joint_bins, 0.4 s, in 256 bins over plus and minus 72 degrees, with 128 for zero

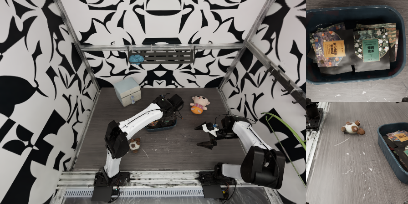R joints -13 75 48 -81 -66 -110, 183 -189 185, 7 91 -40, 100 -8 0, 87. L joints -51 111 109 -71 -19 -53, 311 4 198, 42 1 -91, 8 -100 3, 86. Camera -124 71 883, 63 -1 -78, -1 -100 0

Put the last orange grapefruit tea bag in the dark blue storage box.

128 128 128 128 128 128 255 128 128 129 127 128 128 255
